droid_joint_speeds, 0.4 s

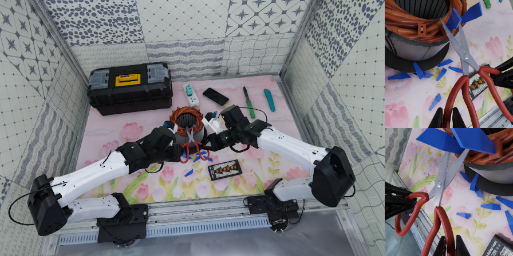R joints 35 71 49 -29 -32 21, 208 -42 171, 10 74 -66, 48 -62 -62, 9. L joints -55 62 46 -31 -5 -39, 195 55 172, 42 -52 -74, -33 -85 41, 10. Camera -192 20 930, 54 -2 -84, -7 -100 -2

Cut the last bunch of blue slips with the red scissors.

[0.27, -0.14, -0.12, 0.38, 0.29, 0.53, 1.00, -0.29, 0.11, 0.08, 0.27, -0.30, -0.51, 1.00]
